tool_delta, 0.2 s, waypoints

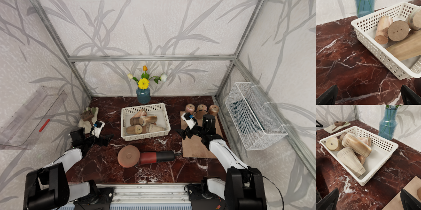R 135 699 427, -71 40 58, 63 0 78, 95. L -342 768 414, 45 50 74, 86 -2 -51, 95. Camera 878, -1 76 65, 100 1 0

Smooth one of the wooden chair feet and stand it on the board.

R511488494509502497500 L512509493493502506500
